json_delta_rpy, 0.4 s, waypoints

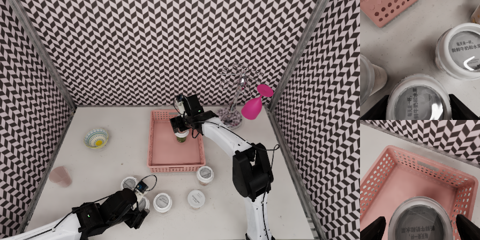R 511 -49 150, 61 30 -73, 45 -89 0, 93. L 159 119 64, 46 -39 -80, -64 -77 0, 72. Camera -104 -26 884, 64 -1 -76, -1 -100 1

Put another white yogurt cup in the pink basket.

{"right": {"position": {"x": 0.9, "y": 0.2, "z": 28.1}, "rotation": {"roll": 0.7, "pitch": -1.5, "yaw": 0.0}}, "left": {"position": {"x": -0.1, "y": 0.0, "z": 13.2}, "grip": 0.72}}
